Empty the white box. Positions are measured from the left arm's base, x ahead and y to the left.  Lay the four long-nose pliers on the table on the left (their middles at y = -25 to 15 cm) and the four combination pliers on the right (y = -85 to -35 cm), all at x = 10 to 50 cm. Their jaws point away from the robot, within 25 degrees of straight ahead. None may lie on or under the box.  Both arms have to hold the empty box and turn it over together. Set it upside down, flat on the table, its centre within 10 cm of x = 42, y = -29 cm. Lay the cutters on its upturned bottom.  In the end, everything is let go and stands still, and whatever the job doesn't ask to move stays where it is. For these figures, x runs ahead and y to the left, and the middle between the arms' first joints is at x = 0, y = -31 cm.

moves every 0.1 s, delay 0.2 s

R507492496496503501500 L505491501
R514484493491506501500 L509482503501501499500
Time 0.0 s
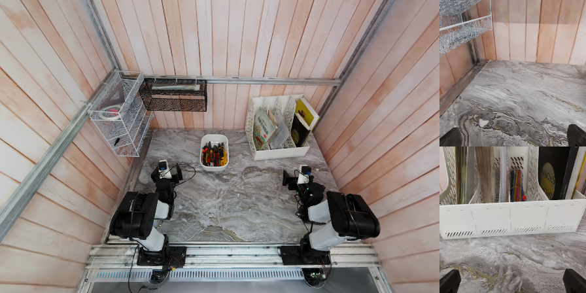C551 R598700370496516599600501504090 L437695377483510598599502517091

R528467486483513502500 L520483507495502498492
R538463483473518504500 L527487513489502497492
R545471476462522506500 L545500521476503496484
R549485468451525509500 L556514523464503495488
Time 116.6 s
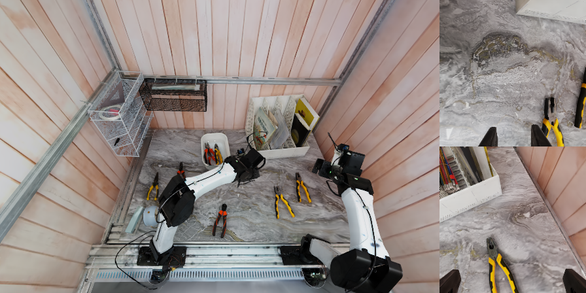C551 R623670356527567569593501462089 L539693367534584542591460506028

L430513533489499530500
L434519528489499528505
L439521525490499526505
L449519519491500522500
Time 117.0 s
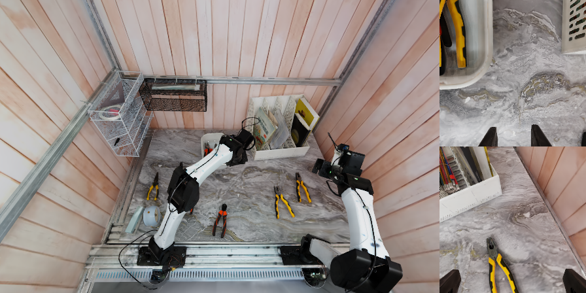C551 R623670356527567569593501462089 L522695384511592538598484512029

L457515514492500519500
L465511509493500514500
L470508507494500511500
L474506503495500509500
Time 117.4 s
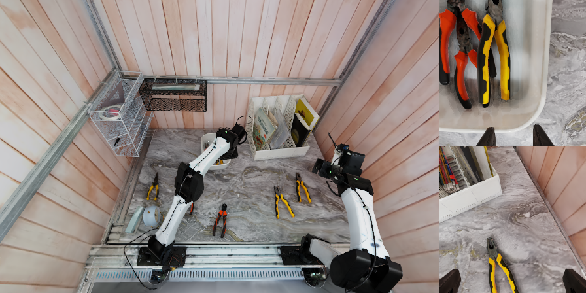C551 R623670356527567569593501462089 L510701393494594535599502513031

L479504502495500507500
L484503498496500505500
L489501497496500504500
L490501494496499503500
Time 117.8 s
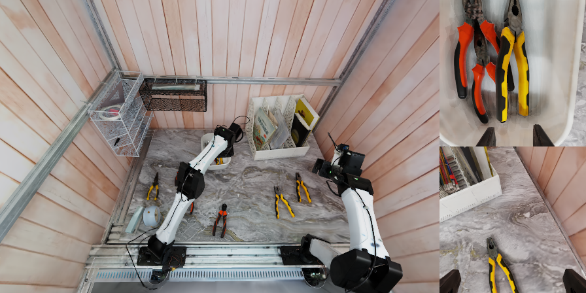C551 R623670356527567569593501462089 L505703397489593534599507513031

L491500494496499503500
L492500494496499503500
L492500494496499502500
L492500494497499502500
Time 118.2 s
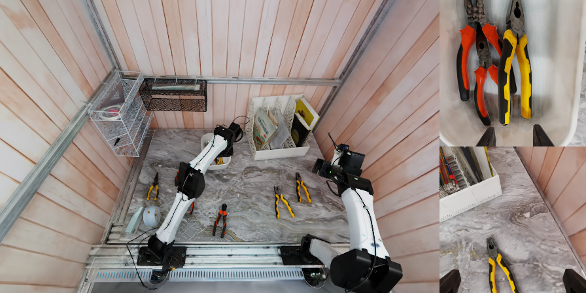C551 R623670356527567569593501462089 L505703397488593533599508513031

L492501494497499502500
L494500495
L497495497
L500494499
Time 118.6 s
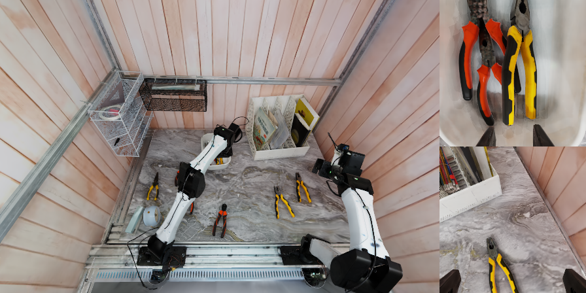C551 R623670356527567569593501462089 L503705396485594530599511513031

L501494500
L501494500
L501494501
L501494501
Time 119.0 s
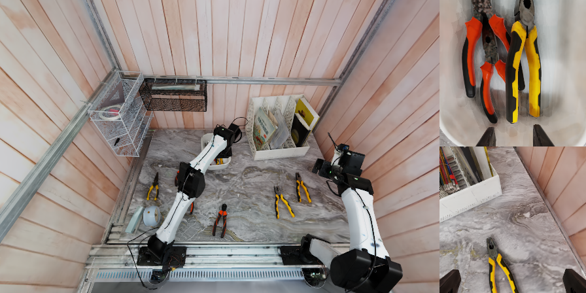C551 R623670356527567569593501462089 L503705395485594529598512513031

L501494501
L501495500
L501496500
L501498500
hold
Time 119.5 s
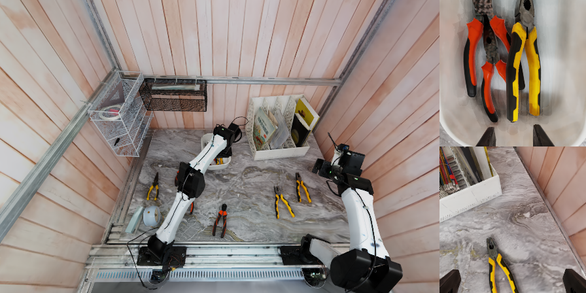C551 R623670356527567569593501462089 L503704395485594530598511513031

hold
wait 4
L500503501
L499505502
L499508503
